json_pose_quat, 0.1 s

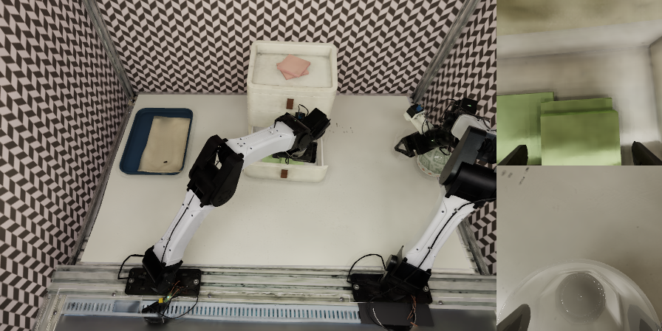R 448 -445 60, 48 27 -84, 48 -88 -1, 82. L 402 -63 59, 46 -4 -89, -14 -99 -2, 86. Camera -198 47 859, 57 4 -82, 3 -100 -2
{"right": {"position": [0.448, -0.445, 0.060], "rotation": [0.077, -0.929, -0.233, -0.276], "gripper": 0.082}, "left": {"position": [0.402, -0.063, 0.059], "rotation": [0.005, 0.969, -0.068, 0.237], "gripper": 0.086}}

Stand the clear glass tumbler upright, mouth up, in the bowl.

{"right": {"position": [0.452, -0.446, 0.086], "rotation": [0.072, -0.934, -0.197, -0.288], "gripper": 0.041}, "left": {"position": [0.402, -0.058, 0.099], "rotation": [-0.001, 0.964, -0.069, 0.257], "gripper": 0.085}}
